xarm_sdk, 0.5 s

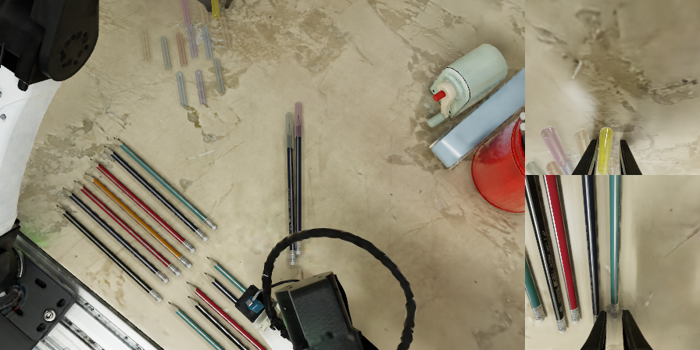R 155 -65 23, 6 9 -99, 100 -7 5, 16. L 450 319 14, -10 -6 -99, 74 -67 -3, 20. Camera 150 14 756, 19 14 -97, 61 -79 0
right.set_servo_cartesian([155.0, -65.3, 22.8, 177.0, -5.4, 86.5])
right.set_gripper_position(153)
left.set_servo_cartesian([449.7, 319.0, 14.3, -178.1, 6.4, 48.0])
left.set_gripper_position(184)

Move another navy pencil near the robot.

right.set_servo_cartesian([161.8, -52.6, 51.3, 177.8, -5.2, 80.3])
right.set_gripper_position(136)
left.set_servo_cartesian([444.0, 296.4, 59.9, -179.6, 5.7, 46.5])
left.set_gripper_position(281)
